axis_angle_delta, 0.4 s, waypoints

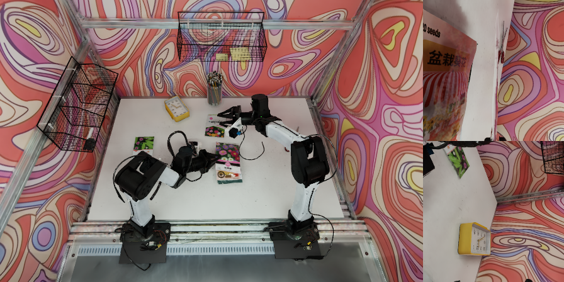R 429 -11 204, 19 95 -26, 31 19 93, 45. L 303 3 86, 43 -86 -26, 18 -20 96, 4. Camera -192 39 985, 54 -1 -84, -1 -100 0

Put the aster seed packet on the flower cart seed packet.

right position: -0.6 0.7 2.8; rotation: -0.28 -0.88 -0.39 3.3; gripper: 4.5
left position: -0.7 -0.2 0.6; rotation: 0.33 -0.68 0.65 4.2; gripper: 0.0
